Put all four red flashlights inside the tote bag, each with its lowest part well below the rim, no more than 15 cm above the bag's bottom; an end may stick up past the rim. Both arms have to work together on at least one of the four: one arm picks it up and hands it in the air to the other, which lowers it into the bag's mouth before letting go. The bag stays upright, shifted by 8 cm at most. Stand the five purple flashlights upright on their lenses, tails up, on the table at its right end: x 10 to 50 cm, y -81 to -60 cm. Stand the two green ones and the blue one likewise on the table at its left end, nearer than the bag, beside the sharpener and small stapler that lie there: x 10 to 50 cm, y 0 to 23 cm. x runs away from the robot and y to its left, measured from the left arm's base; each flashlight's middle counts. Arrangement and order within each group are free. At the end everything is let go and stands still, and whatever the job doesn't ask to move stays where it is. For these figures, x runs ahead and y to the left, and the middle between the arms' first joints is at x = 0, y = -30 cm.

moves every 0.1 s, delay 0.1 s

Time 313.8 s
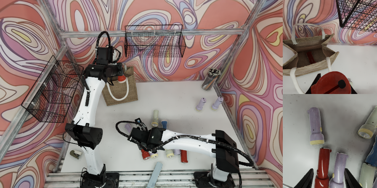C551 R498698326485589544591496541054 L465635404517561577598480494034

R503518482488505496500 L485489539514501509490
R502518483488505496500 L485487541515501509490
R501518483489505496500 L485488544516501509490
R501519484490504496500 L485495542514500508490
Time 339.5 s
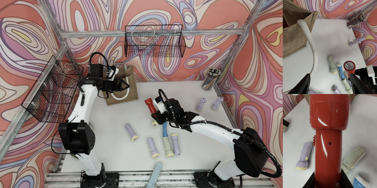C551 R513687361440564548576525560036 L472658388568559543573441466071

R465460526513487514490 L522487483502506489500
R468462522513488513490 L522487485502506490500
R473465517512490512490 L518487487502505492500
R476467515511491511490 L516486491503504493500
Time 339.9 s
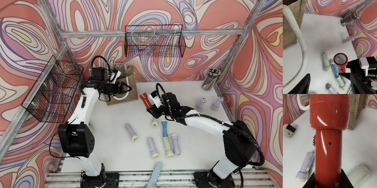C551 R506684369432558546568526568036 L476659384575554538566434465071

R479468514510492510490 L515487492503504494500
R480468514510493510490 L515488492503504495500
R481469513509493510490 L514488492503504495500
R481470512509494510490 L513489492503503495500
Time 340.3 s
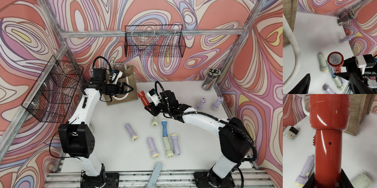C551 R503683372429555544564526572036 L479659383577552536563432463071

R481472511509494510490 L513490493502503495500
R481472511509494509490 L513490494502503496500
R483473509509494509490 L512488495503503496500
R486472508509495509490 L510489495503502497500
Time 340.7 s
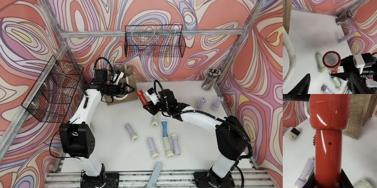C551 R501683373426553542562526574036 L481660383579550535561430463071

R488472506508496508490 L507489495503502497500
R489473506508497508490 L507490494502502498500
R489474505507497508490 L506490494502502498500
R489474505507497508490 L506490494502502498500
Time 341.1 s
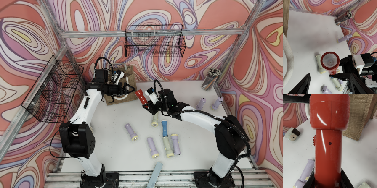C551 R500682374425552542560526575036 L482660383580549535560430462071

R490476505506497507490 L505490494502501498500
R493482504505498505490 L504492495
R496490502503499503490 L502495498
R499498500
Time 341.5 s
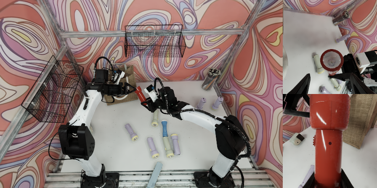C551 R498676375421544543557525578036 L483657382581547535559429460071

L500502501
R501502499 L499502501
R501503499 L499502501
R501503499 L499502501
R501503499 L500502501
R501503499 L499502501
R501503499 L499502501
R501503499 L500502501
R501503499 L500502501
R501503499 L500502501
R501503500 L499502501
R501503500 L500502501
R501503499 L500502501
R501503499 L500502500
R501503500 L500502501
R501502500 L499502501
R501502500 L503500504
R501502500 L507497507501500501500
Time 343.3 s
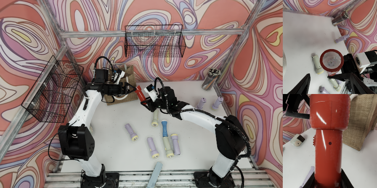C551 R497675375421543543556525579036 L483657382581547535558429460071

L514501510
L520502512
L523504513
L523506516
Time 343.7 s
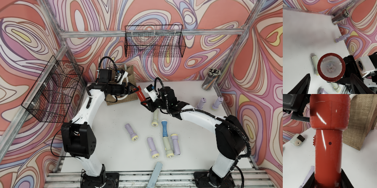C551 R497675375421544543557525579036 L488659383581548533558429460071

L516505515502498500500
L510503513502497500500
L503499509502497500500
L501496507503498500500
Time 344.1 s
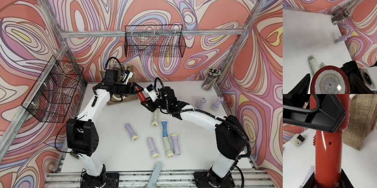C551 R497675375421544543557525578036 L494662386581548533558429460071

L500496505
L500497504
L500497504
L500497503
L500498503502499501460
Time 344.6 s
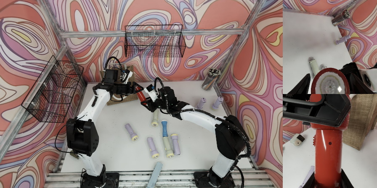C551 R497675375421544543557525578036 L494662386581548534558429460071

L501498502501499500460
L501498501501500500460
L501498501501500500460
L501498501501500500460
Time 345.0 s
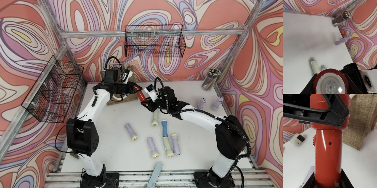C551 R498675375421544543557525578036 L494661387581548535559430460045

L501498501501500500460
R500500500500500500517
R500500500500500500517
R499500499500500500516
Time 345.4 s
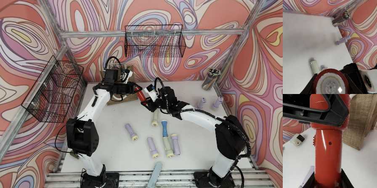C551 R498675375421544543557525579044 L494661387581548535559430460045

hold
hold
hold
R511495493499500499500 L499498500
R523489486498501499500
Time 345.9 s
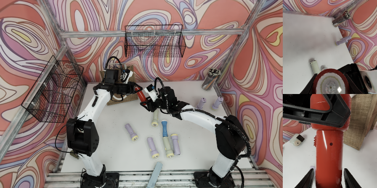C551 R498675375421544543557525578052 L494661387580548535559430460045

R532487476492502495500 L491491496
R536480470488504492500 L483485492501500500490
R527486468485504490500 L473476491503499502490
R520500468481505487500 L464470491506498503490
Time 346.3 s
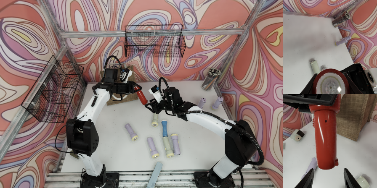C551 R506674370425551542561527575052 L492660387580548536560430460045

R513505477484505490500 L472471489507499503490
R510511475482505489500 L474468495511498505490
R507512472481506488500 L476468503513497507490
R504504478486505491500 L481474504511497506490
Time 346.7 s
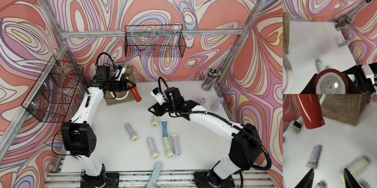C551 R511678364434566536567531567052 L483654389577548542563435458045

R503507477485505490500 L477476513513495508490
R505516475482506488500 L475482519513494509490
R504514479485505490500 L480486516510495508490
R504517477483506489500 L477489523511494508490
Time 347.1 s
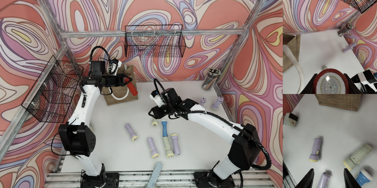C551 R511680358442576529573533560052 L478645393573545551568445452045

R505518475482507488500 L477492528511493509490
R503512479485505490500 L480495524509494508490
R503514476484505489500 L477490528512493509490
R505516474482506488500 L475485531514493510490
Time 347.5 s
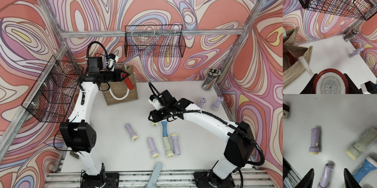C551 R511686352451585520579534551052 L473642401567545559574454451045

R504513477485506490500 L478486527513494508490
R504516475484506489500 L476485530514493509490
R505517472482506487500 L475486532514493509490
R504513476485505489500 L479486529513494508490
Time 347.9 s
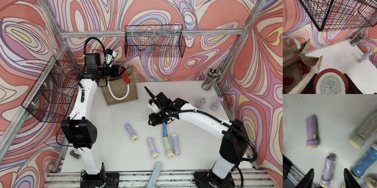C551 R512691346460591510584533542052 L468638409561542567579465450045

R505515474483506488500 L476486532513493509490
R506517471482506487500 L474485533514492510490
R505513475484506489500 L477486528513493509490
R504515472483505489500 L475489528513492509490
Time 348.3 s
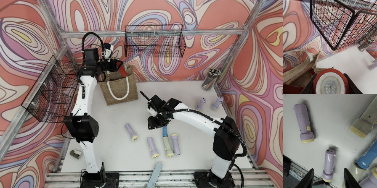C551 R512698341470595498590529534052 L463633419555536575583477450045

R504514472483505489500 L476491528512492508490
R502510475485505491500 L479490525511493507490
R502511476486504491500 L479493523511494507490
R503510476486504492500 L480495520510494507490
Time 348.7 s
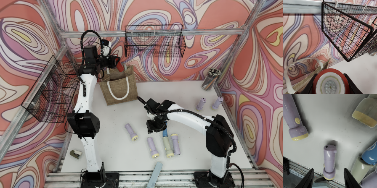C551 R512704336478597488593525527052 L459631427549532581587487452045

R502509479487504493500 L482495519510494507490
R502508481488503493500 L484496515509495506490
R501506483490502494500 L487498511507496505490
R501504484491502495500 L488499509506496504490
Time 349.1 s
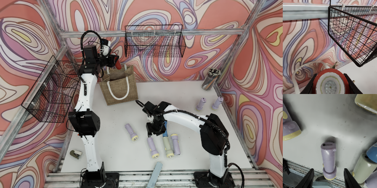C551 R512708333482597481595522522052 L456631431546528584589494454045

R501504484492502495500 L488503508505496503490
R502502486493501496500 L488506507503496503490
R502503486493501496500 L489508505502496503490
R502504487493501496500 L489503503503497503490
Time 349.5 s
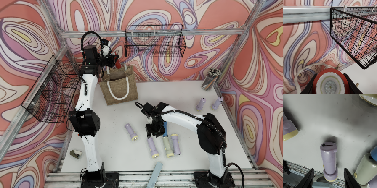C551 R512710331484596478596521520052 L456632433544526586589496455045

R502504487493501496500 L490502503503497502490
R502502488494501496500 L491499501502497502490
R502500489494500497500 L491495500503497502490
R502498489495500497500 L491495499503497502490
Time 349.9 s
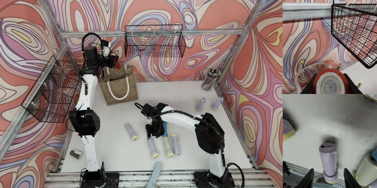C551 R512712331485596476596520519052 L455634434544526586589497455045

R502498489495500497500 L491495499503497502490
R503498490495500497500 L492495498502498502490
R503498491496500498500 L495490497502498501490
R502498494497500498500 L498488496503499501490
